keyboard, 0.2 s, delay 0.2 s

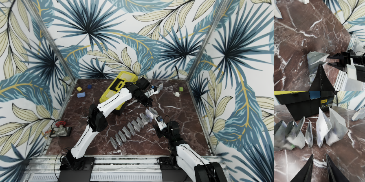R 139 834 355, -49 51 71, 82 -1 58, 32. L 102 733 456, 59 81 -3, 51 -40 -76, 0. Camera 894, 0 78 62, 100 0 0

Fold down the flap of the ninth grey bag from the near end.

R> a2 f1 w3 L> f1
